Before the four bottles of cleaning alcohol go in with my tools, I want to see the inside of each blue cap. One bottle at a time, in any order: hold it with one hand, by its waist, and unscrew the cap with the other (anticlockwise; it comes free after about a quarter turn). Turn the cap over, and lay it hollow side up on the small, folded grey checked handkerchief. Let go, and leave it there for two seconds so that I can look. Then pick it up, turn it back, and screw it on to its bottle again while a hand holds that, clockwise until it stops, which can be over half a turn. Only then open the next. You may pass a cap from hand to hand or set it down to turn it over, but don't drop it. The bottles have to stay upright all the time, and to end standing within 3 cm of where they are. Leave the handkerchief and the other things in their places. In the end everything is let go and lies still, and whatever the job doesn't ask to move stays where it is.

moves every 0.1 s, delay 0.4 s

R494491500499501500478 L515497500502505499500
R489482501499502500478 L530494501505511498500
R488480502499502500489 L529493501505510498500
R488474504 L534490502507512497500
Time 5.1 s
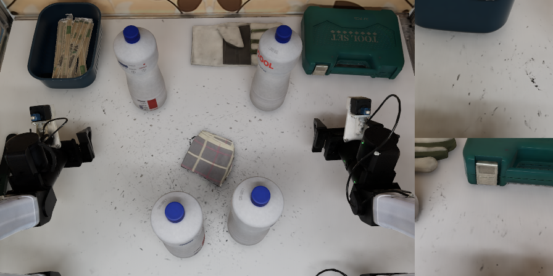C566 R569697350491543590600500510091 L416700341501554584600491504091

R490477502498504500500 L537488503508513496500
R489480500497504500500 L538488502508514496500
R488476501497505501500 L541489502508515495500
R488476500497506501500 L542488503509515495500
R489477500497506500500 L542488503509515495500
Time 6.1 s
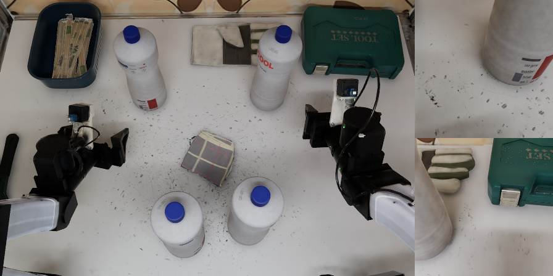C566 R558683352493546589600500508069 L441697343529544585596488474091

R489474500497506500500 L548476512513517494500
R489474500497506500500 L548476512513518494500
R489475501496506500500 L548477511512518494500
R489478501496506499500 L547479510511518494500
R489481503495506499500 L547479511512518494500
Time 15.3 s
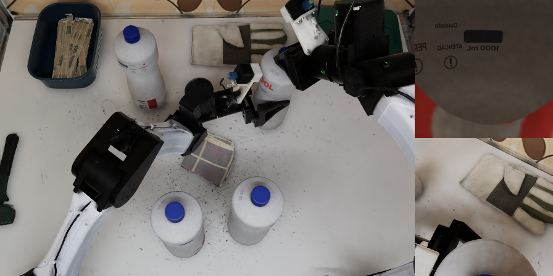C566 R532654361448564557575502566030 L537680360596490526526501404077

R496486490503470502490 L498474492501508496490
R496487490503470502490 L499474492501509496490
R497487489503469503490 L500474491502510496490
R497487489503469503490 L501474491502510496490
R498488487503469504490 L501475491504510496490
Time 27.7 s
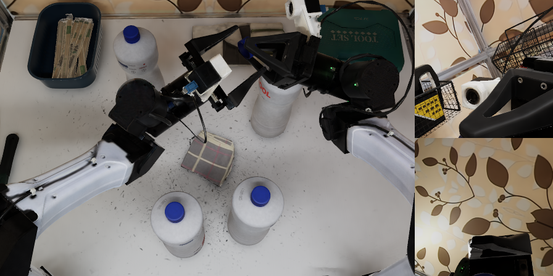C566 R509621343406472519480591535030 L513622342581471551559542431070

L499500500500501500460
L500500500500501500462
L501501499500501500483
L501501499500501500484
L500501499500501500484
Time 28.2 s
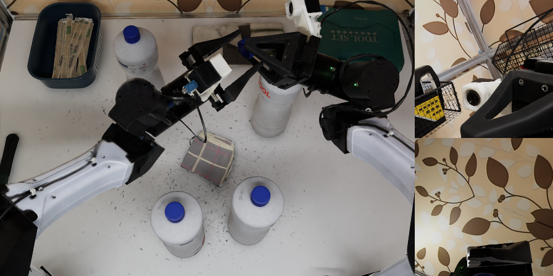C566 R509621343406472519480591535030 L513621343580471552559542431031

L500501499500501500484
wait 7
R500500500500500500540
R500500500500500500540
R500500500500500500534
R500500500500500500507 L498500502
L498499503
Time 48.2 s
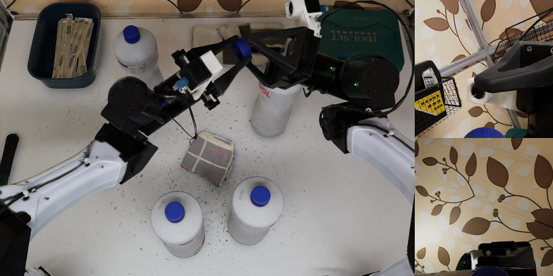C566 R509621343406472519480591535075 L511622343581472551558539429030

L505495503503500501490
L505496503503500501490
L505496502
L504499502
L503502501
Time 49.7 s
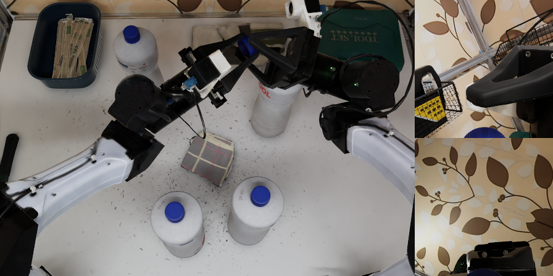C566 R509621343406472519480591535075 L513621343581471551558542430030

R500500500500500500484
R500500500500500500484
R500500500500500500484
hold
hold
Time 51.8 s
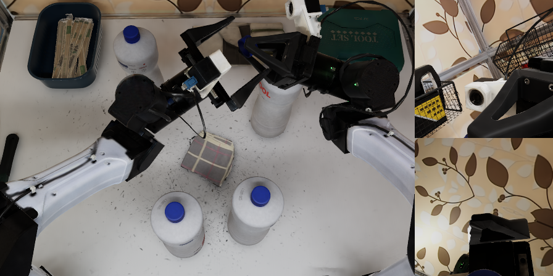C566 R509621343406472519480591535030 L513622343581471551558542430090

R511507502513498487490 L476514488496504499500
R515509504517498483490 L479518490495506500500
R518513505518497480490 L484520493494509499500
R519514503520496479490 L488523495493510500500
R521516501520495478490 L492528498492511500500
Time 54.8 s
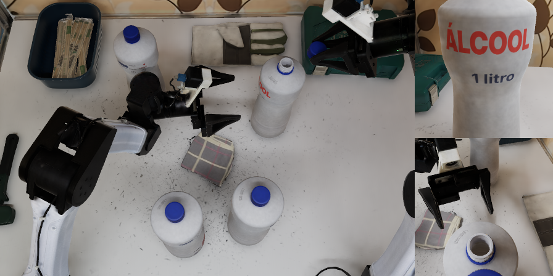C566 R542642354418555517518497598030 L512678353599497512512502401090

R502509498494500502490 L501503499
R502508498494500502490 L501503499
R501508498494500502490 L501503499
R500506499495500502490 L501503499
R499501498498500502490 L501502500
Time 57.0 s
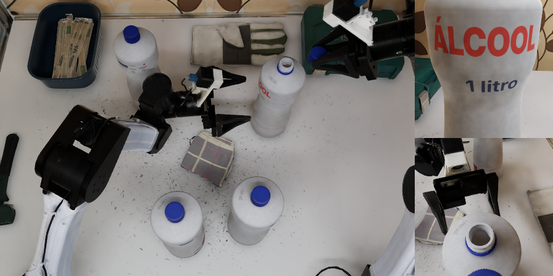C566 R543645354418555514517501598030 L522680352600494507507501400090

L515499507499496497500
L513499506499496497500
L511498506499497497500
L510499506499497498500
L509500505499497498500
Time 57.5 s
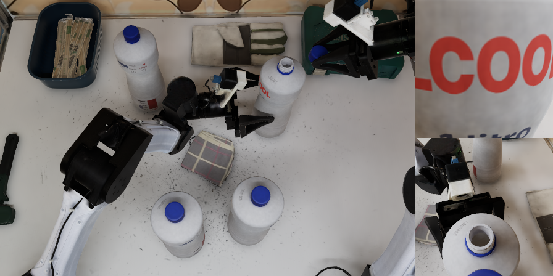C566 R543644354418555515517500598030 L531680353599490507507500400090

L508500505499497498500
L508500505499497498500
L507500505499497498500
L505500505499497499500
L502499505499497499500
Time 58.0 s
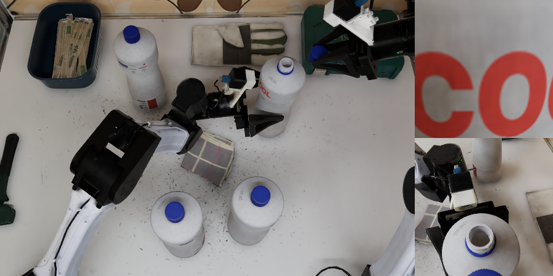C566 R544644354418555515517500598030 L536680354599487507507501400090

L500500504
L500500504
L500500504
L500500504
L500501503
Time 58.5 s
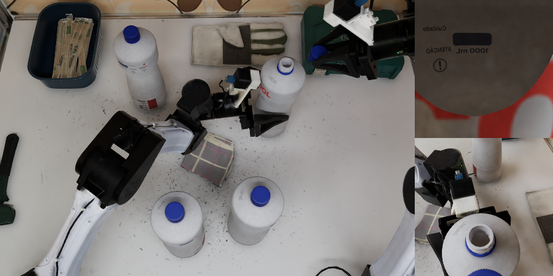C566 R544644354418555515517500598030 L538680354599486507507500400090

L500501502
hold
hold
hold
hold
hold
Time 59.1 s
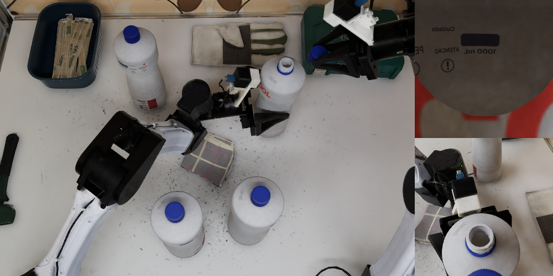C566 R544644354418555515517500598030 L538680355598486510510499400090

L500500500501500500470
L500500500501500500470
L500500499500501500483
L500500499500501500484
L500500499501501500484
L500500499501501500484
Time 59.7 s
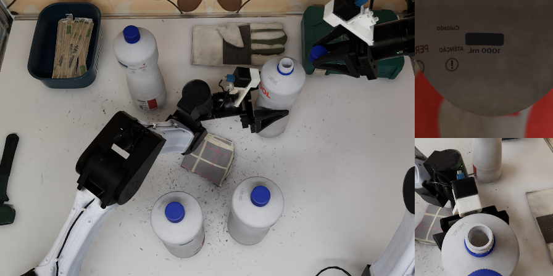C566 R544644354418555515517500598030 L538680356598485511511499401078

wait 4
R489501502499498499490
R477502503499496498490
R472505504499495497490
R470510505498495496490
R482513507497498496490
R489515508497499497490
R492515508498500497490
R493516507498500496490
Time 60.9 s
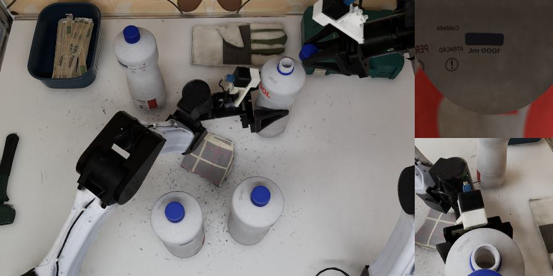C566 R536643353418556511512499599030 L538680356598485510510499401077

R494519505498500495490
R496521504497500495490
R497520504498500496490
R497516504
R497514503
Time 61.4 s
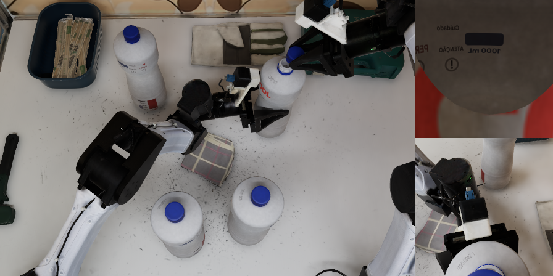C566 R533646354419558509511499599030 L538680356598485510510499401077

R497512502
R499512501499501497490
R501509501499502497490
R502504501500502497490
R502503501500502497490
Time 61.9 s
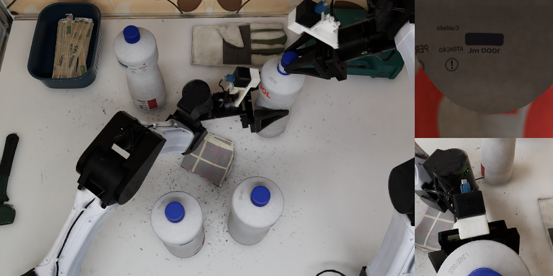C566 R532651355419559508509500600030 L538680356598485510510499401077

R502503500500501497490
R502503500499501497490
R502503500499501497490
R502503500499501497490
R502503500500501497490
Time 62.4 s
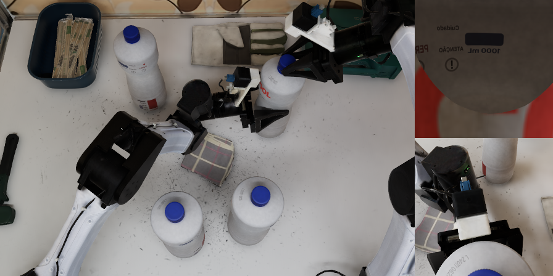C566 R531653355419559508510501600030 L538680356598485510510499401077

R502503501
R502503501
R502502500
R502502500
R501502500
hold
R501505500
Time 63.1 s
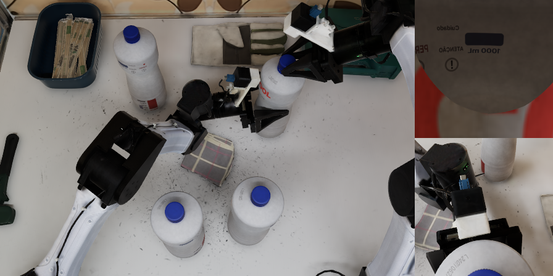C566 R531653355421560508510500599030 L538680356598485510510499401077

R501508500
R499508501499508500490 L500499500500499500490
R498508502498516500490 L500498500500498500490
R499508503498520499490 L500497500500497500490
R499508506497521499490 L499497501499496501490
R499508507497520499490 L499496502498495501490
R499508508497520500490 L499495503498494501490
R500506507497523500490 L499493502498494501490
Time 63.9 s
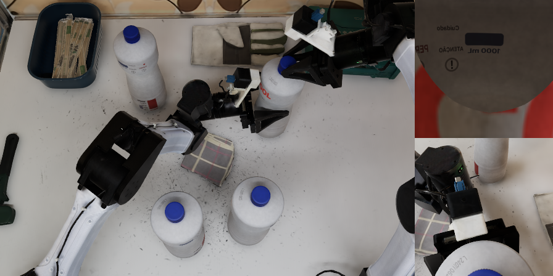C566 R532653354421559518521498598030 L538680355598485509509501400077

R500505507497525500490 L499492502498493501490
R501502507497527500490 L499490502498493501490
R501500508497528501490 L499488504498493501490
R501497512497528501490 L499486508498493500490
R502495516498529502490 L499484511498493500490
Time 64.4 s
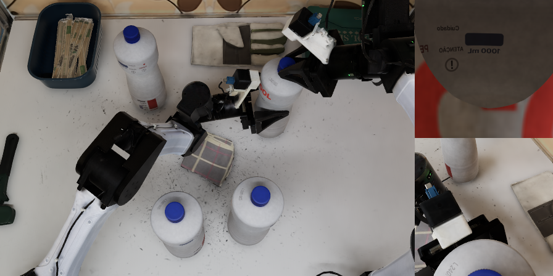C566 R532654354428560535543498590030 L538680355598485512512501401077

R502493521500529502490 L499483516499493500490
R502491525502529502490 L499481521500492500490
R503489530502531502490 L499481527500491500490
R505489534503533502490 L500481532501489500490
R505489537503535503490 L499481536502488499490
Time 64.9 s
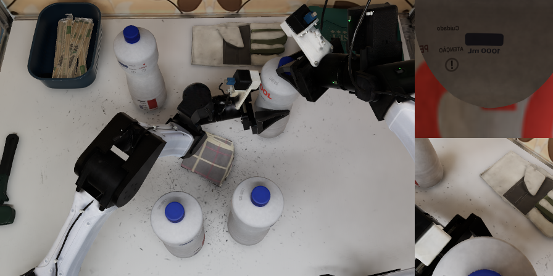C566 R532654356445564554569500572030 L537680356598486516516499401077

R505488539504534502490 L499481537503488498490
R504489532505527502490 L499481531504488497490
R505489530506526502490 L499482529504488497490
R506489527506526502490 L499482527504488497490
R506489528506526501490 L498482529504487497490
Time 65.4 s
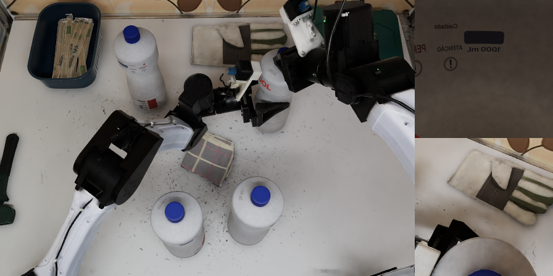C566 R532654362464566566588500548030 L537680361598489517517497401077

R506489528506526502490 L498483528504487497490
R507489527507526501490 L498483527504486498490
R507489526507527501490 L498484526504486498490
R507490524508530501490 L498484525504485498490
R508490523508533500490 L498485524505485497490
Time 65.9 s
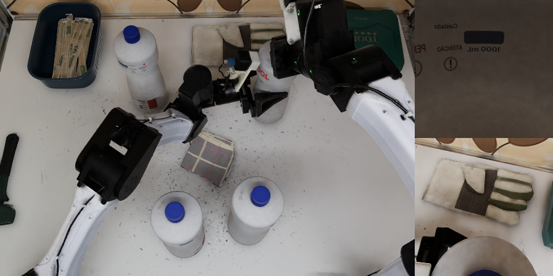C566 R532654368482567572597499525030 L537680367597489519519496402077

R508490519509535500490 L498485521505485497490
R509490517509536500490 L498486519505485498490
R509490515509530500490 L498486516505486498490
R510490513509525500490 L499486515505487498490
R510490512510519500490 L499487514505488498490
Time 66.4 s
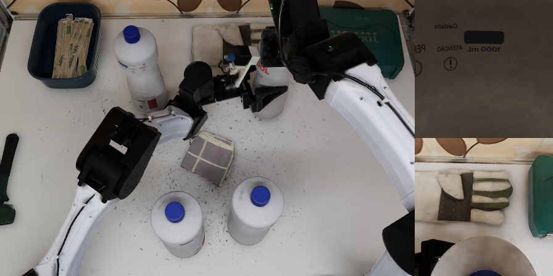C566 R532654372500568573600497503030 L536679370597489523523495403077

R509490512509516500490 L499487513505488498490
R508490512509514499490 L498487512505489498490
R507490512509514499490 L497487511504490498490
R507490511509515500490 L497487511504491498490
R507490511509515499490 L496487510503491498490
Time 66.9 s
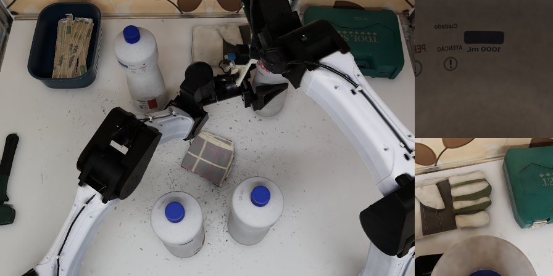C566 R532654373517568571598496480030 L537680371596489527527496404077

R506489512510515499490 L496487509503492498490
R507489511510515499490 L497488507502494498490
R507489511510514499490 L497488505501496498490
R506489510510512499490 L497488503
R506489510509510499490 L497488501
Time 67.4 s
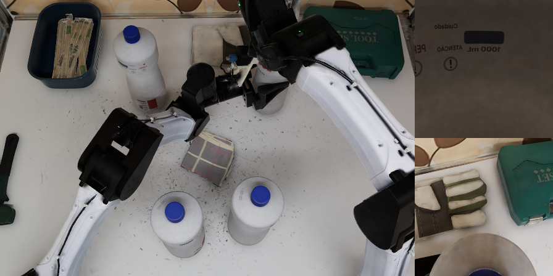C566 R533654373521569570597496475030 L537680373594489532532499405077

R506490510509509499490 L497489500
R506490509508508499490 L499489498499503498490
R506490508508507499490 L499489497499503498490
R505490508507505499490 L499489497499503498490
R505490507506504499490 L500490496500503497490
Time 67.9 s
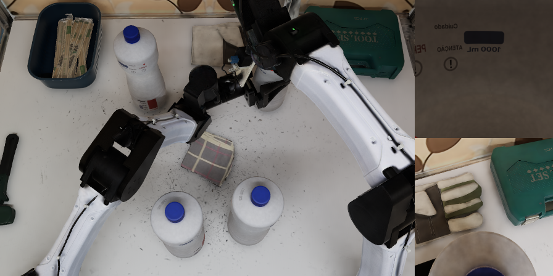C566 R533654374526567569595496469030 L537680374592488538538501408077

R503492506505502499490 L500491496500503497490
R504494505504502500490 L501493496500503498490
R504494505503501500490 L501494496500503498490
R504495504 L501494496501503498490
R504495504 L501494496501503498490
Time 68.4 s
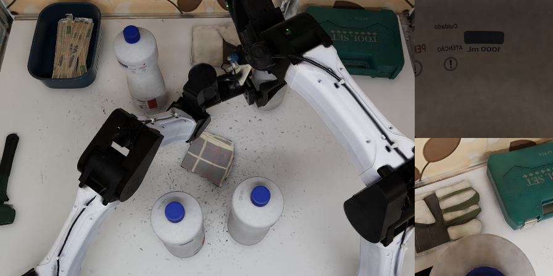C566 R532653374529564571594496465030 L536679375592489539539500408077

R504496504 L501495496501503498490
R504496503 L501495496502503499490
R504497503 L501495496502503499490
R504497502 L501496496502503499490
R504497502 L501496497
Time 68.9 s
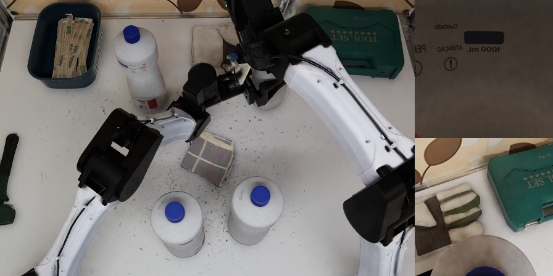C566 R532653375529563572594497465030 L536678375592488539539499408077

R504498502 L501496497
R504498501 L502497497
R503499500 L502498496
R503499500 L502498496
R503500499 L502498496
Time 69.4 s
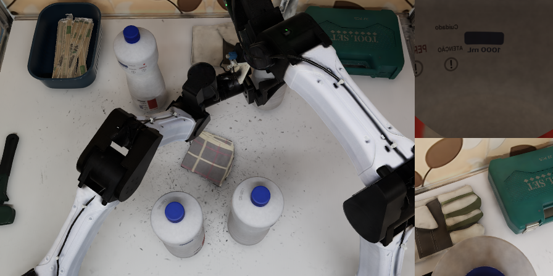C566 R532652375529563572593498464030 L536678375591488539539498408077

R503500499 L502499496
R502500499 L502499496
R502500499 L502499496
R502500498 L502499497
R502500498 L502499497
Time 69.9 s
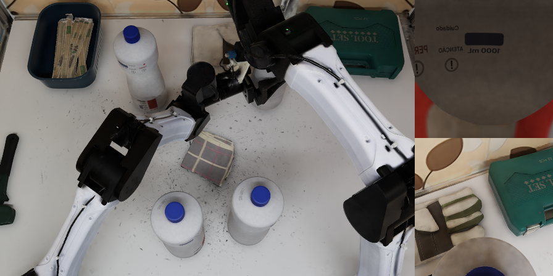C566 R532652376529562573593498464030 L536677375592488538538497408077

R502500498 L502499496
R502500498 L502499496
R502500498 L502499496
R502500498499500499540 L502499496
R502500498499500499540 L502499496
R498505495496498500527 L502499498
R478515486490490502500 L500501503501497500490
R468518483488487504500 L500503505500496501490
R472518484488488504500 L499503506500496501490
R478510479489490503500 L499505506499496501490
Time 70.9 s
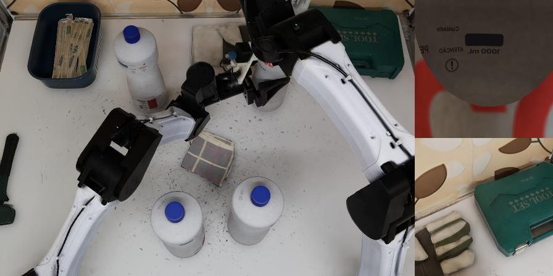C566 R542647381541553574588499453068 L536676373593486533533499406077

R483500476491493503500 L499505506499497501490
R487496479494495503500 L499506504
R487494478496496504500 L499507503
R489497478498497503500 L500508502
R490501478498498503500 L501509502
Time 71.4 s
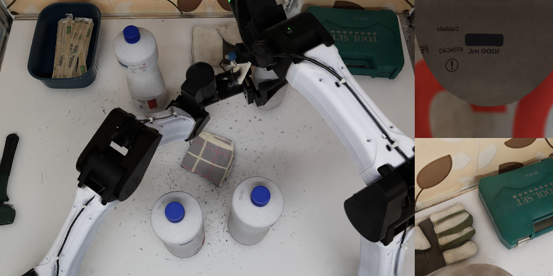C566 R535649377536557574591496459068 L536676373593486535535501406077

R491505479498499502500 L500509502
R493506483 L500510502
R495507486497500501500 L500510502
R497507489497499501500 L500510502
R498507492497499501500 L500513502
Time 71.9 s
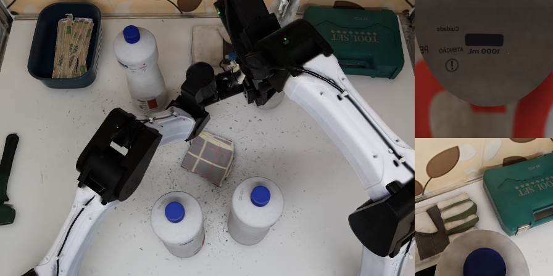C566 R531645369532557575593497462068 L536676374593486535535501406077

R500506494497499501500 L500516502
R499505496497499502500 L500518502
R498506496497499502500 L500520502
R498506496497499502500 L500521502
R498506496497499501500 L501521502
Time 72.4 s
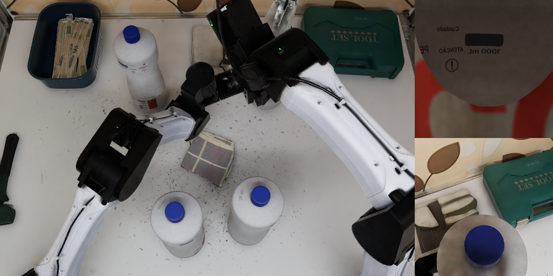C566 R530646366533557576592497462068 L536676374593486535536501407077

R498505496497498501500 L501522502497499501490
R497504497497498501500 L501521502497499501490
R498503498 L500520502497499501490
R498501500 L500520502497499501490
L500518502497499501490
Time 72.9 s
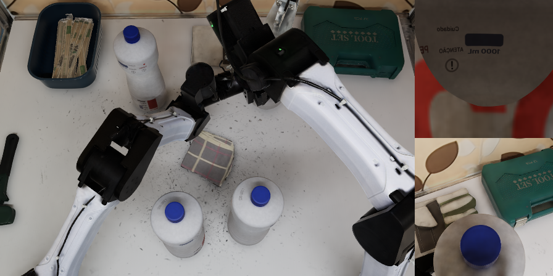C566 R530646365533557575592497462068 L536676374592485535536502407077

L501512502
L501506501
R500498501 L501506501
R500498501 L501506500
R500498501 L500505500
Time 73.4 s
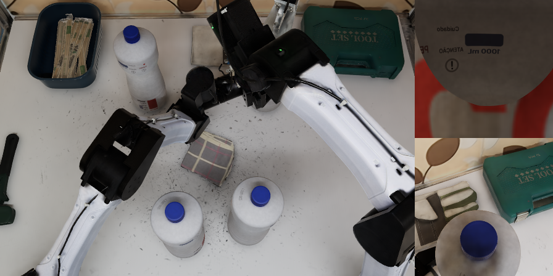C566 R530647364532560574593497463068 L536679374592485536537501407077

R500498501 L501505500
L501505500
L501505500
L501505500
L500505500
L501505500
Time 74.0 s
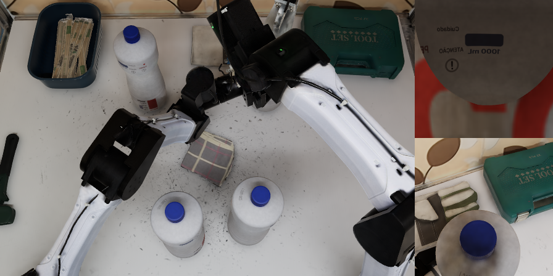C566 R530647364531559574593497463068 L536680374592485537537500407077

L501505500
L501505500
L500505500
L500505500499501502515
L500504500499501502515
L500505499499501502512
L500515499495501504500
L500519499494501504500
L500519499494501504500
R497499486501498500500 L492518496494501505500
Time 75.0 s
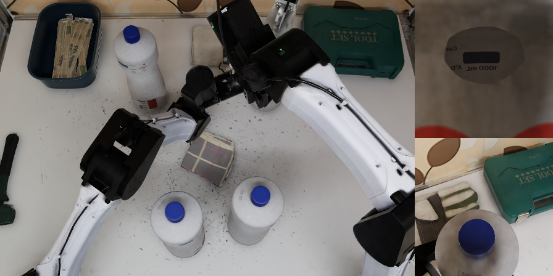C566 R530647364531559574593497463068 L536676375591481536537503407090

R495499471501496500500 L484515493494501506500
R494497458502494500500 L478506491496501505500
R496493467503496501500 L481486494
R498492468505496501500 L480476493503501500500
R498497467504495501500 L477475491504501501500
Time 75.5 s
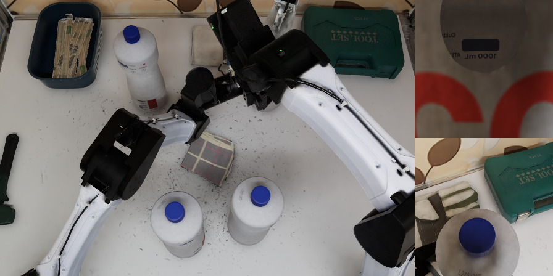C566 R529648363531560574593497464068 L535681374592486537538500407090

R496502459503492500500 L470478489503501502500
R496498469503494501500 L476477493504501500500
R497496470504494501500 L479477489505503499500
R497498468504492500500 L482478481505506499500
R496502459503490498500 L480480474504508500500
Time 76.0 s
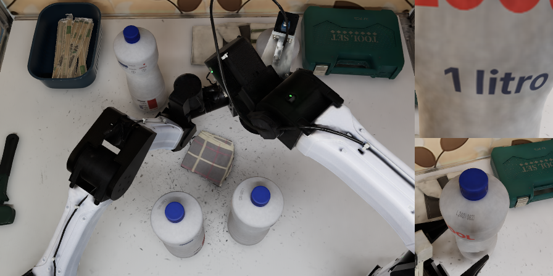C566 R527646347523558578597497474068 L527686370592495538538496408090

R497500469503492499500 L485477480505507499500
R498498470503492499500 L487474478506508498500
R498502468503492498500 L488475473506509498500
R496504460502489497500 L486478466505511499500
R498503469502492498500 L489478474506509499500
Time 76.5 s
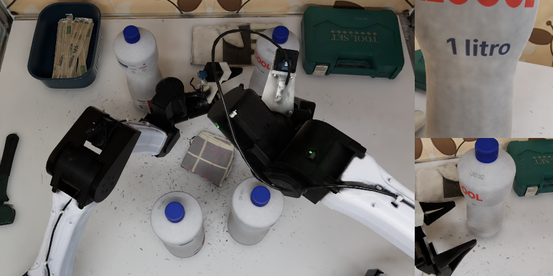C566 R524644332510555583599500488068 L519686364594499535535495406090

R501503469502493498500 L491477474506510498500
R501506466501493497500 L493478471506511498500
R499508458501491496500 L493481464505512498500
R503507469501495497500 L494481472505510498500
R506508470501497496500 L497480473505510497500
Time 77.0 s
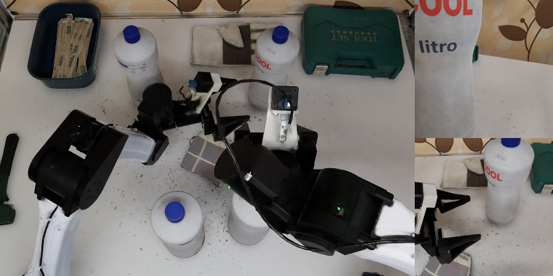C566 R521641317496551586600502504068 L515683354597500525525496403090

R506509467501498496500 L500481471505511497500
R503510461500497496500 L501482468505511497500
R506509470500499496500 L501483473504510497500
R510508477501502497500 L503483477504509497500
R509507482501504497500 L504484482504507497500
